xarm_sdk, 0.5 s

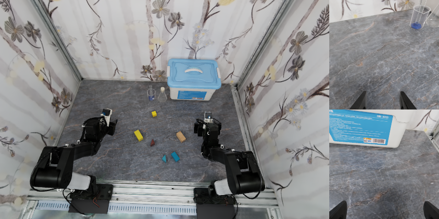R 377 -283 92, 90 -7 -43, -3 -99 11, 94. L 370 258 91, 85 -24 -46, -29 -96 -4, 41. Camera -112 -39 974, 54 0 -84, 3 -100 2
right.set_servo_cartesian([376.9, -282.6, 92.4, 165.9, -63.4, 11.2])
right.set_gripper_position(850)
left.set_servo_cartesian([370.0, 257.7, 90.6, -174.7, -62.3, -21.6])
left.set_gripper_position(369)

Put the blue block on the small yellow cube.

left.set_servo_cartesian([332.5, 179.2, 88.4, -164.9, -55.0, -56.9])
left.set_gripper_position(373)
